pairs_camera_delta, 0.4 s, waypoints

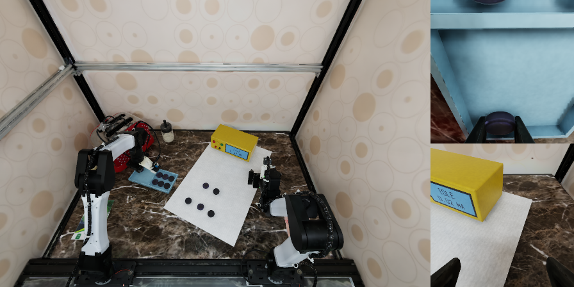R 223 136 903, 7 -38 92, 100 4 -6, 94. L -391 130 987, -18 63 75, -32 69 -65, 29. Camera 845, 2 -67 -74

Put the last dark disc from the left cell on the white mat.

R: position x=+0 y=+0 z=+0 | L: position x=+44 y=-20 z=-32 rotation rx=+0.1 ry=-2.0 rz=-5.0 grip=-6
